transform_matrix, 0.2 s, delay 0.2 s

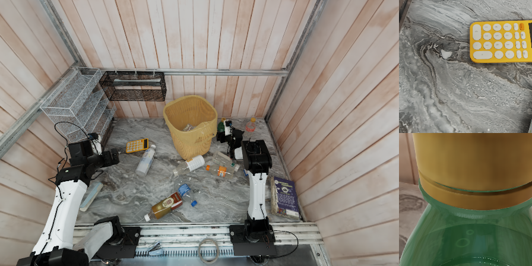R 580 -223 72, 92 34 -19, 34 -94 -2, 80. L 292 366 226, 72 14 -68, 20 -98 1, 94. Camera -125 -57 882, 64 -2 -77, -2 -100 1
right matrix: 0.188 0.341 0.921 0.580 0.046 -0.940 0.338 -0.223 0.981 -0.021 -0.193 0.072; gripper: 0.080
left matrix: 0.660 0.203 0.723 0.292 0.144 -0.979 0.144 0.366 0.737 0.009 -0.675 0.226; gripper: 0.094

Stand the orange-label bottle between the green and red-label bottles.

right matrix: 0.264 0.335 0.904 0.490 0.141 -0.941 0.307 -0.260 0.954 0.047 -0.296 0.148
left matrix: 0.660 0.203 0.723 0.292 0.144 -0.979 0.143 0.366 0.737 0.009 -0.676 0.226
